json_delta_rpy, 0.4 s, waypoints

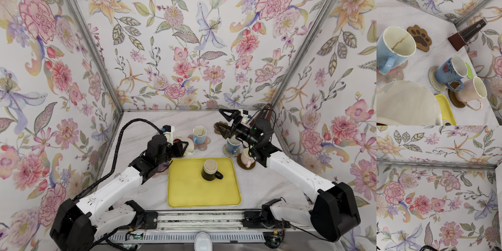R 345 -84 342, 66 75 4, 4 2 -100, 88. L 278 73 235, 65 -67 -35, -31 -66 69, 8. Camera -150 62 860, 66 0 -75, -1 -100 0

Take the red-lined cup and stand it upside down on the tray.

{"right": {"position": {"x": -19.1, "y": 36.7, "z": -15.7}, "rotation": {"roll": -1.3, "pitch": 2.2, "yaw": 5.3}, "grip": 1.00}, "left": {"position": {"x": 17.7, "y": -4.2, "z": 69.4}, "rotation": {"roll": -13.7, "pitch": -8.8, "yaw": 2.0}, "grip": 0.00}}
